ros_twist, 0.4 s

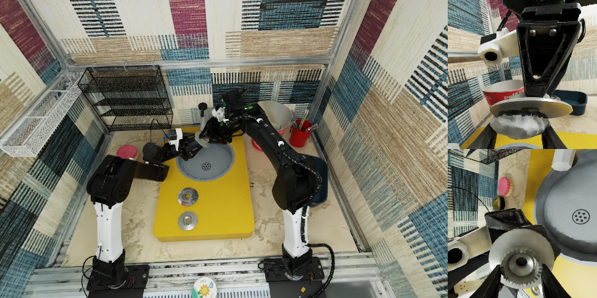R 408 -16 264, 21 72 -66, 12 -69 -71, 42. L 424 10 235, 19 -95 26, -96 -24 -16, 45. Camera -147 -75 853, 64 -1 -77, -4 -100 -2

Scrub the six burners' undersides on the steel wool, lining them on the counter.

right_twist: {linear: {x: -0.009, y: -0.008, z: -0.005}, angular: {x: 0.00, y: 0.00, z: 0.00}}
right_gripper: {position: 0.027}
left_twist: {linear: {x: 0.001, y: -0.001, z: -0.002}, angular: {x: 0.00, y: 0.00, z: 0.00}}
left_gripper: {position: 0.041}
